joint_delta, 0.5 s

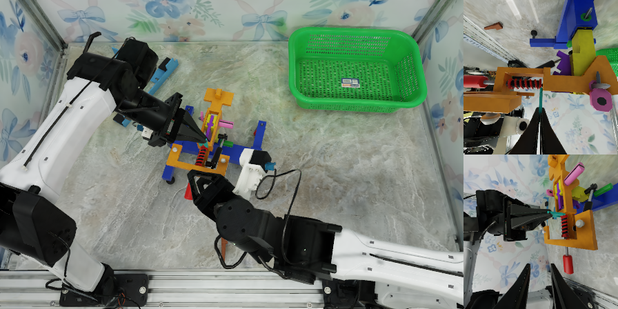R joints 76 76 57 -5 30 91, 188 68 276, 68 63 -36, -13 -38 -91, 31. L joints -18 102 97 -79 53 -95, 287 72 250, -19 -78 -60, 97 -25 2, 3. Camera -2 0 844, 39 1 -92, 0 -100 -1

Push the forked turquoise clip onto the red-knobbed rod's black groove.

R500500500500500500501 L497492481514485498497
